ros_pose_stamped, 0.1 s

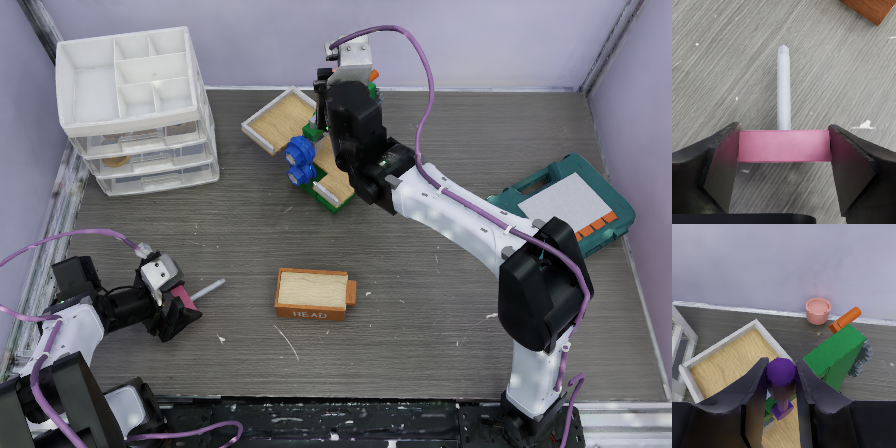R 483 2 295, 98 15 -14, 15 -99 -6, 20. L 216 258 57, 51 -73 -47, -82 -57 -1, 64. Camera -153 4 980, 49 -1 -87, -1 -100 0
right_pose: {position: {x: 0.4826, y: 0.0015, z: 0.2951}, orientation: {x: -0.753, y: -0.036, z: -0.653, w: 0.071}}
right_gripper: {position: 0.0196}
left_pose: {position: {x: 0.2161, y: 0.2582, z: 0.0574}, orientation: {x: 0.756, y: -0.401, z: 0.460, w: 0.235}}
left_gripper: {position: 0.0636}

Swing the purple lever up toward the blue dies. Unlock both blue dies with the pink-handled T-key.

right_pose: {position: {x: 0.4656, y: 0.0168, z: 0.2956}, orientation: {x: -0.703, y: -0.104, z: -0.704, w: -0.005}}
right_gripper: {position: 0.0066}
left_pose: {position: {x: 0.2151, y: 0.2576, z: 0.0570}, orientation: {x: 0.756, y: -0.401, z: 0.461, w: 0.235}}
left_gripper: {position: 0.0513}
